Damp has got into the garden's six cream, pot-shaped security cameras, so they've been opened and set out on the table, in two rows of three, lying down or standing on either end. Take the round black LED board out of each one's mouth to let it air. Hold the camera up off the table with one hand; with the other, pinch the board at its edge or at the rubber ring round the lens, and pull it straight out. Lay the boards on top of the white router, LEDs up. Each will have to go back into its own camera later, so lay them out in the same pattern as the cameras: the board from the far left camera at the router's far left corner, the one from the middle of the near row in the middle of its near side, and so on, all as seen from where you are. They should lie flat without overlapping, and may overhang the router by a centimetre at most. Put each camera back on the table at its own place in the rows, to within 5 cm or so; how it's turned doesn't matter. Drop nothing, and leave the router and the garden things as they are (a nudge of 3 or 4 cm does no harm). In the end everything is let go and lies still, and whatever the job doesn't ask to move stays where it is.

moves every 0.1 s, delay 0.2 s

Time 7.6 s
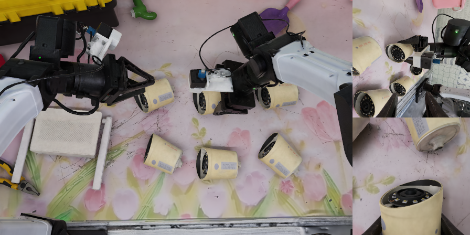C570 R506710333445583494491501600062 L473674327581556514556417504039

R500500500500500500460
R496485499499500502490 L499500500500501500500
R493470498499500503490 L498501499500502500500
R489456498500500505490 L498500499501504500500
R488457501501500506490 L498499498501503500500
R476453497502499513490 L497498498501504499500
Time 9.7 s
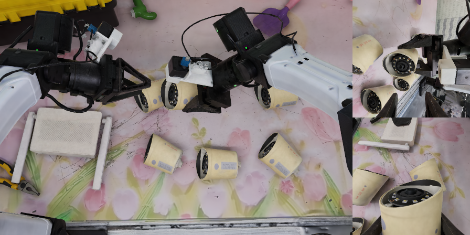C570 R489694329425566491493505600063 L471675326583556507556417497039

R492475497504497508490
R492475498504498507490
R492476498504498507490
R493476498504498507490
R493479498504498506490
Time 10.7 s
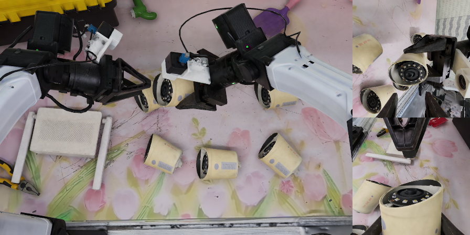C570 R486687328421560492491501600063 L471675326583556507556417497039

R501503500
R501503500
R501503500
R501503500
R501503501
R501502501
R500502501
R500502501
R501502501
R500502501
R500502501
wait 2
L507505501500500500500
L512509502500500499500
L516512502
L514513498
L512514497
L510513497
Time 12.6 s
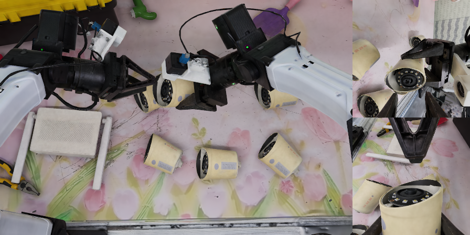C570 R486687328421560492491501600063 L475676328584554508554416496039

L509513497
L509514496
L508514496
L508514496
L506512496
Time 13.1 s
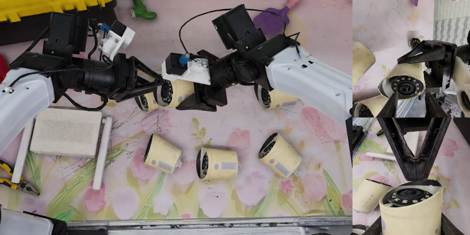C570 R486687328421561492491501600063 L478678328584553508554416496039

L505511495
L503510495
L502510494
L502510494
L501510494
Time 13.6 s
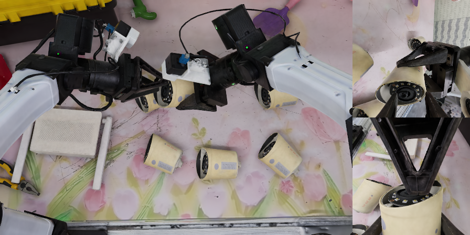C570 R486687328421561492491501600063 L479678329584553509554416496039

L501508494
L500504497
L500502499
hold
hold
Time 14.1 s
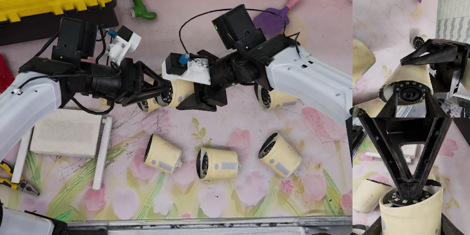C570 R486687328421561492491501600063 L480681327583555507555417497039

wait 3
L503502499
L505503499
L505503500
L503502501
L501501502
hold
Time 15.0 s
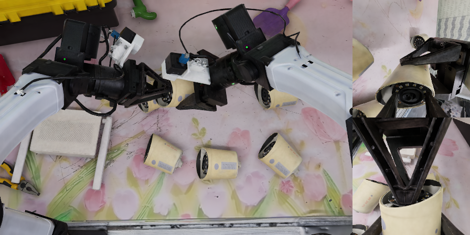C570 R486688328421561492491501600063 L481681327583555507555417497039

hold
hold
L500501500500500500461
L500501500500500500461
L501499500500501499469
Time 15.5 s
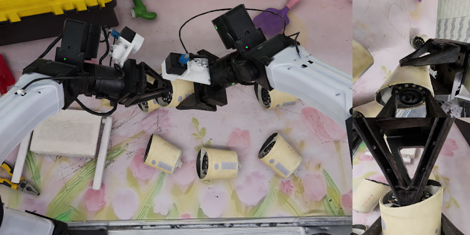C570 R486688329421561492491501600063 L481682327583555508556417497032

L501499500501501499470
L501499500501501499469
R501499500 L496496499
R502500500 L491493499
R504501500 L485489498
R506503500 L480485497
R509505500 L473481497
R514508501 L468477498
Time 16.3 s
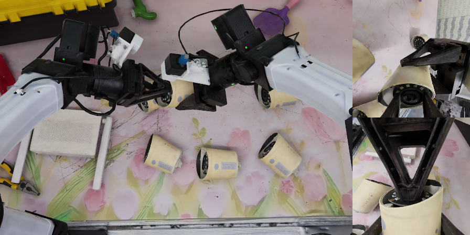C570 R485687328421560492489500599063 L480681326584554506554416496031

R521515502498504494490 L456483497500498508490
R524518502497505491490 L452488495500500514490
R520517499497505491490 L461491491500502515490
R522518499497505489490 L461500489499503520490
R525520501498507488490 L459510486498503524490
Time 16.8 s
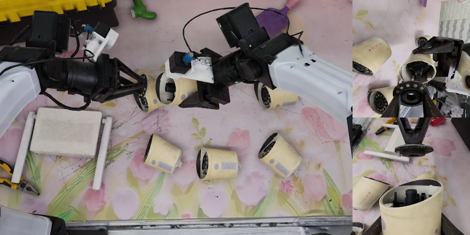C570 R488688330421561493491500600063 L466677328579560508561420498031

R528522502498508486490 L454514488497502527490
R529522502498508485490 L451517490497501529490
R530520502499508485490 L449517491497501530490
R530520502499508485490 L449518491496501531490
R531520502499508485490 L448518492496501532490
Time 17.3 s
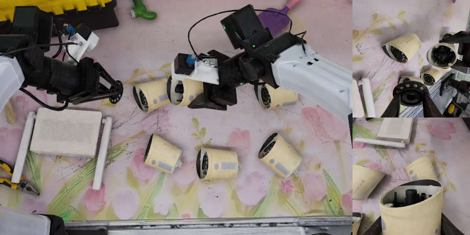C570 R494694331429570497497501600063 L452683326559581506581441497031

R531521501499508485490 L447517492496501532490
R529525501499507486490 L447515493496501531490
R526528499498507487490 L450513493496501528490
R523526499498506489490 L458509494497500524490
R519525498498505491490 L465509493497500519490
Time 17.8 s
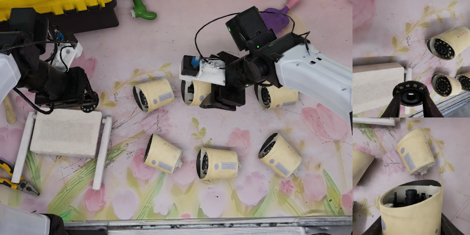C570 R500699333438579503504500600063 L436691325527596503596473497031

R516525498498504493490 L471510493497500516490
R513524498498503494490 L475511493497500513490
R512523498498503495490 L478511493497500511490
R512520498498503496490 L481508494498500509490
R512519497498503496490 L482507495498499508490
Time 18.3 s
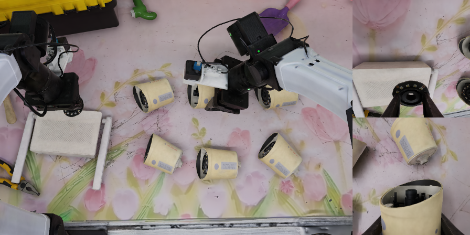C570 R502704333442581504506500600063 L428695324511599501599490497031

R512519498498503496490 L483506495498499508490
R511519498497503496490 L484506495498499508490
R511519497497503496490 L485506494497499507490
R511517496497503496490 L487503494497499506490
R511514496498503496490 L489501494497499504490
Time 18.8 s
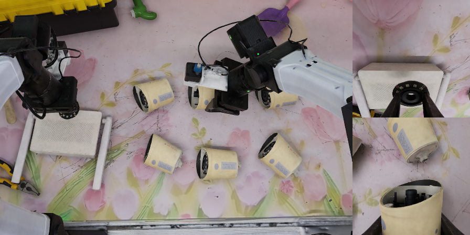C570 R502706334442581504506499600063 L425698324504600502600496497031

R511513496498502496490 L491500494498499503490
R511513496497502496490 L492499494498499503490
R511512496497502496490 L492499493498499503490
R510511497497502496490 L492499493498499503490
R508508497498502497490 L493499494498500502490
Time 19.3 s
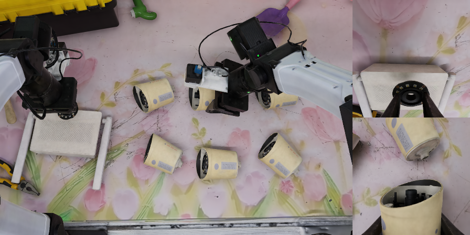C570 R503708334443582504507499600063 L424698324502600501600498497031

R504505497 L495498494
R502502498 L498498496
L500498497
L500498499
L500498500
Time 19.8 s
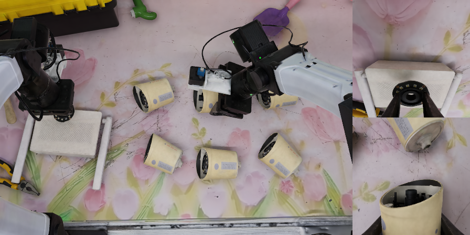C570 R505710333445583504508500600063 L423699323501600499600499497031

L501498500
L501498501
L500498501
hold
hold
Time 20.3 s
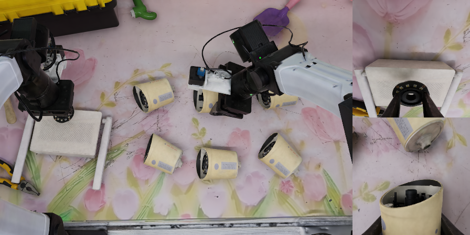C570 R505710333445583504508501600063 L423698322501600499600499497031

hold
R500500499500500499531
R500500499500500499531
R500500499500500500527
hold
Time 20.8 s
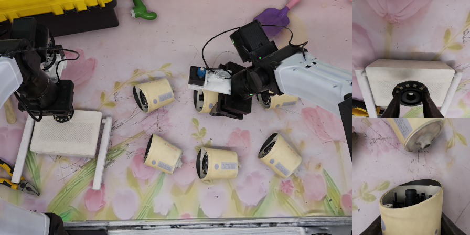C570 R506710333446584504509501600092 L423698322501600499600499497031

R498498501
R497497502
R502482502 L500502500
R507468501 L500504500
R510455501 L500505500
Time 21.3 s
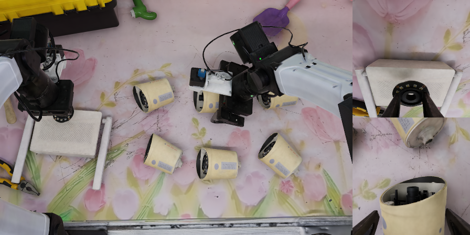C570 R506711332446584503509502600092 L422698322501600499600499497031

R520450504503497503500 L500507500
R528452506504495503500 L500508501
R533463502502494502500 L500508502
R537476499500492502500 L500508503
R537483497501490502500 L500509503
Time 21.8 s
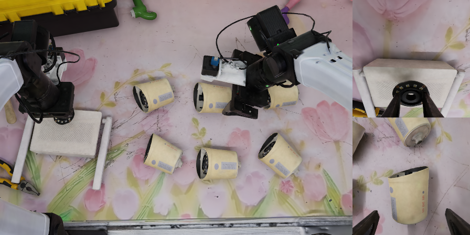C570 R516699334447585504511502599092 L422700321501600499600499497031

R539486497501489503500 L500510502
R540486499503489503500 L500511502
R539485499503489503500 L500511502
R535485499503489503500 L500511503
R523487498503490503500 L500510502
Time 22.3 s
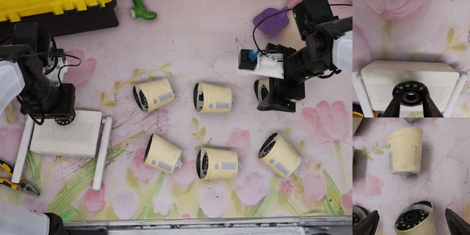C570 R534698335447585500505503600092 L422701322501600500600499497031

R518489497502490503500 L500510502
R516492496501491503500 L500510501
R516493498500492503500 L500511500
R515495499499494503500 L500511500
R511497498499495503500 L500511500
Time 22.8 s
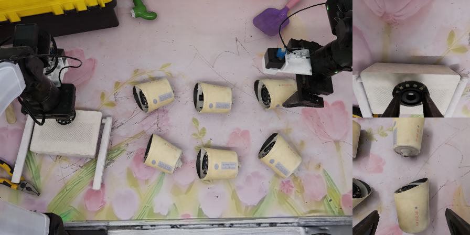C570 R544695336447585499498500600092 L422702322501600501600500497031

R508497496499495503500 L500510500
R507496497499495503500 L500510500
R507496498499496503500 L500510500
R506497499499496503500 L500510500
R506497498498497503500 L500509500
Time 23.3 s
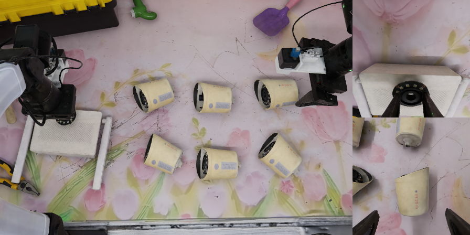C570 R549695336447585497494500600092 L422703322501600501600500497031

R503497498498497503500 L500505500
R500496498498498503500
R498496498499498503500
R498496499499498503500
R498496499499498503500
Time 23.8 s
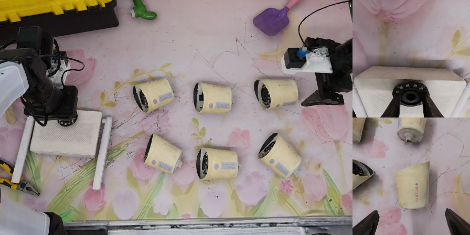C570 R551696336447584496493500600092 L422705322501600500600499497031

R498496499499498503500
R498497499
R499498498
hold
hold
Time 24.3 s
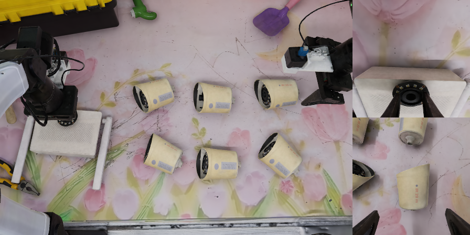C570 R551695335445583494491501600092 L422705322501600500600499497031

hold
hold
hold
L500500500499500500514
L500500500499500500509
L500500500499500500507
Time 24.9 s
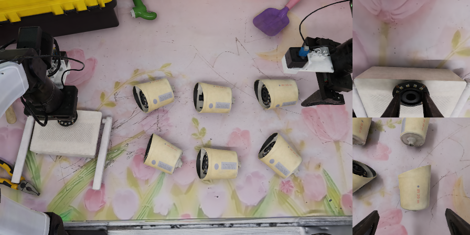C570 R551694335444583494491501600092 L422705322501600500600499497032

hold
hold
L500498501
L500498501
R493513502 L500490502
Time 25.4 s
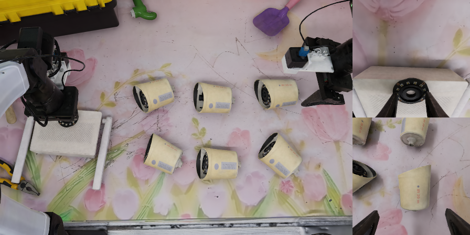C570 R551694335444583494491501600092 L422706322501600498600499497039

R488523503 L500483502
R484529503500500499500 L500479502
R486524500 L500483500
R486520499 L500484499
R489517499 L500484499
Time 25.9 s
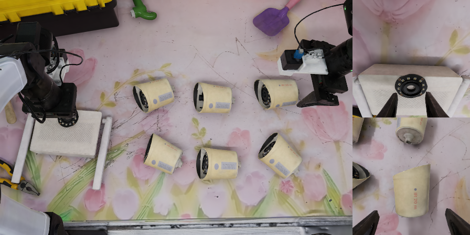C570 R548701336444583494490501600092 L422702322501600497600499497039

R489518497 L500483501
R489518497 L500483501503500500500
R490516497 L500484501503499500500
R491514497 L500486501503499500500
R491513496 L501486501503500500500
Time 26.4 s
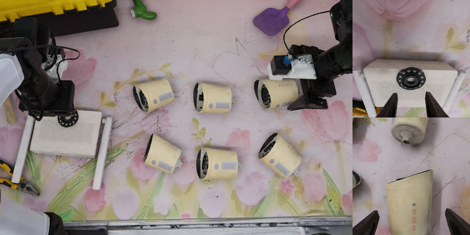C570 R545705337444583495491500600092 L422699322501600496600499497039

R491513496 L501487502503500500500
R492513495 L501486502503500500500
R493511495 L501488502503500500500
R495509495 L501490502503500500500
R496507494 L501491502503500500500
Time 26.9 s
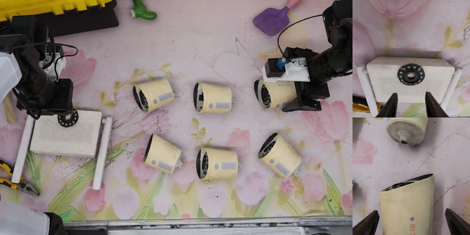C570 R543708337444583495491500600092 L422697322501600496600499497039

R497506494 L501492502504500500500
R497506493 L500492502504500500500
R497506494 L500492502504500500500
R497505495 L501494502503500500500
R498502498 L501497501
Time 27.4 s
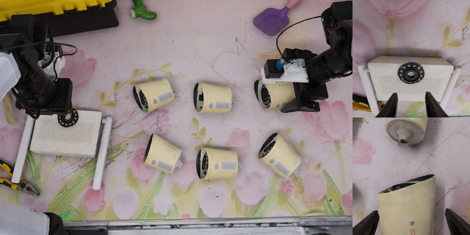C570 R543709336444583495491500600092 L422695322501600498600499497039

hold
hold
hold
hold
R501501499500500499460
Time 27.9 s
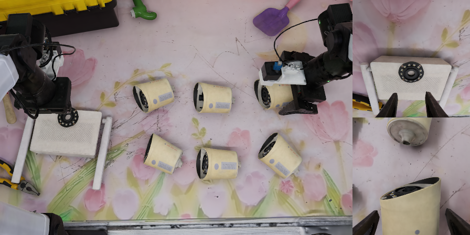C570 R542709336445583494491501600092 L422695322501600499600499497039

R501501499500500499460
R501500500500500500460
R500500500500500500460
R500500500500500500460
R500500500500499500460
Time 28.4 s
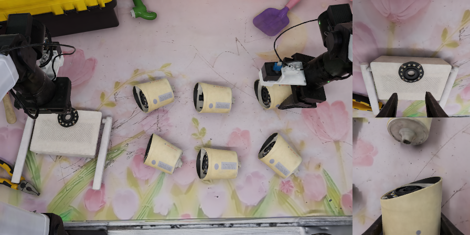C570 R542710336445583494491501600063 L422695322501600499600499497039

R500485500 L509496502500498496500
R500470500 L518492502499496491500
R500455501 L526489503499495486500
R499457503 L522492501498496488500
R494451502503500502490 L525493499497495487500
R489449498502500503490 L528492498496495485500
